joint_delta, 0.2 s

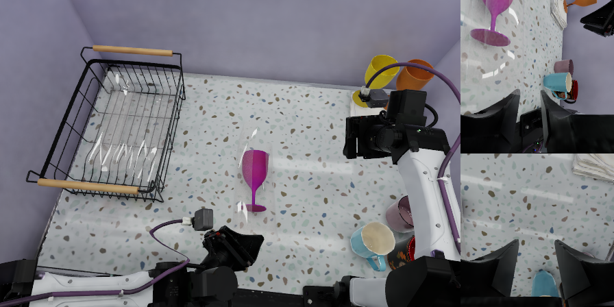R joints -9 87 80 -51 -8 -12, 359 -337 182, 54 6 -84, 10 -99 0, 56. L joints -85 78 39 7 -46 -87, 132 -65 151, 77 -52 -38, 2 -57 82, 30. Camera 5 -14 867, 44 1 -90, 1 -100 0

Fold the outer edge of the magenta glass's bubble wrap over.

L492574648217522468501
